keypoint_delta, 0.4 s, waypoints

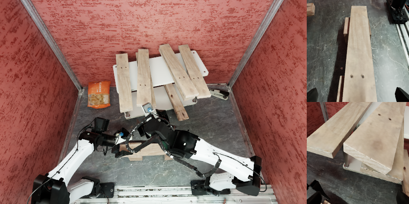R -34 642 351, -40 42 81, 88 -8 48, 92. L -133 836 293, 83 55 2, 4 -2 -100, 93. Camera 1005, -1 83 56, 100 2 0

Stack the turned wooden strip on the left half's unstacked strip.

R451447534552470568586484491 L500500500500500504500500495
